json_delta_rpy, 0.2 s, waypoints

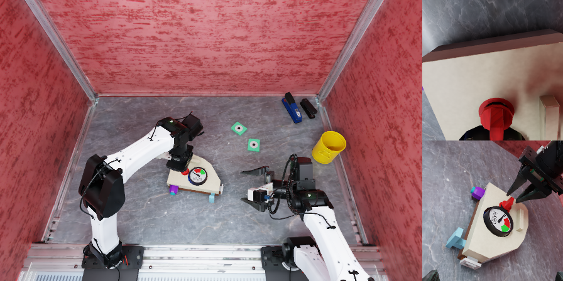R 194 -141 187, 23 91 -35, 83 1 55, 80. L 299 76 108, -1 0 -100, 95 -31 -1, 25. Camera -83 -38 924, 52 1 -85, 1 -100 -1

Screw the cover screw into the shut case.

{"right": {"position": {"x": 0.1, "y": 0.0, "z": 0.2}}, "left": {"position": {"x": 4.2, "y": -2.3, "z": -8.8}, "rotation": {"roll": -1.1, "pitch": -0.6, "yaw": -0.5}, "grip": 0.27}}
